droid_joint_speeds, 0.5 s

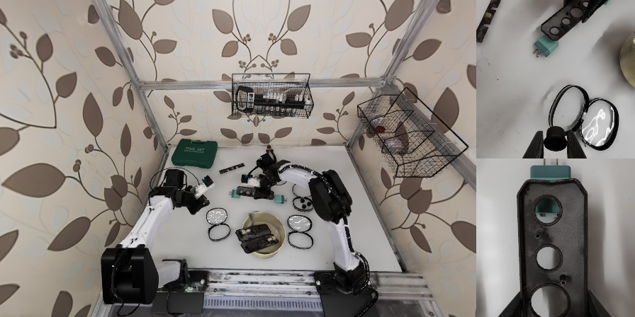R joints 31 128 94 -40 -19 -48, 380 0 36, 6 43 -90, 99 -14 0, 50. L joints -1 70 50 -46 29 46, 271 222 149, 36 -49 -80, -80 -60 1, 20. Camera -145 48 887, 66 4 -75, 1 -100 -4

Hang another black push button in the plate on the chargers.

[0.00, -0.01, 0.02, -0.06, 0.04, -0.02, 0.53, 0.00, 0.00, 0.00, 0.00, 0.00, 0.00, 0.82]
